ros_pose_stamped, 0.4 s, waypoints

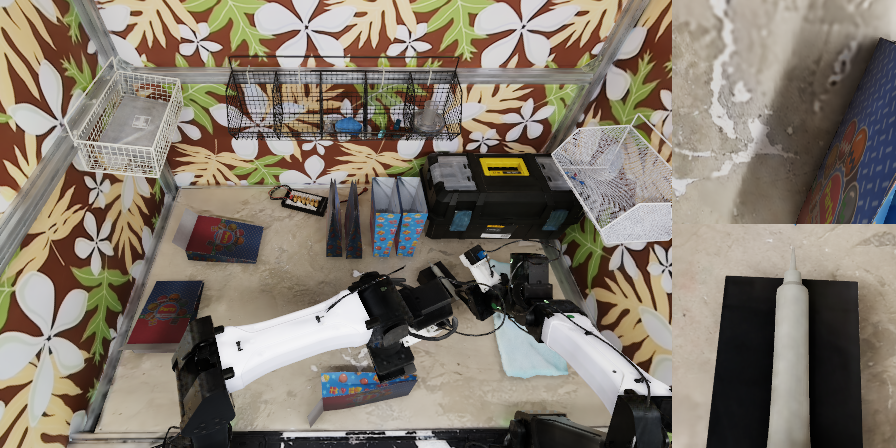R 313 -240 104, 60 36 -72, 51 -86 -1, 37. L 149 -30 175, 14 -10 -98, -95 -31 -10, 78. Camera -107 68 878, 62 -1 -78, -1 -100 0
right_pose: {position: {x: 0.3126, y: -0.2404, z: 0.1040}, orientation: {x: -0.894, y: -0.244, z: -0.361, w: 0.102}}
right_gripper: {position: 0.0366}
left_pose: {position: {x: 0.1489, y: -0.0295, z: 0.1752}, orientation: {x: 0.804, y: -0.588, z: 0.087, w: 0.002}}
left_gripper: {position: 0.0780}

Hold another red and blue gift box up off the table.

right_pose: {position: {x: 0.3124, y: -0.2403, z: 0.1038}, orientation: {x: -0.894, y: -0.244, z: -0.361, w: 0.102}}
right_gripper: {position: 0.0358}
left_pose: {position: {x: 0.1110, y: -0.0391, z: 0.1910}, orientation: {x: 0.760, y: -0.648, z: 0.052, w: 0.023}}
left_gripper: {position: 0.0784}
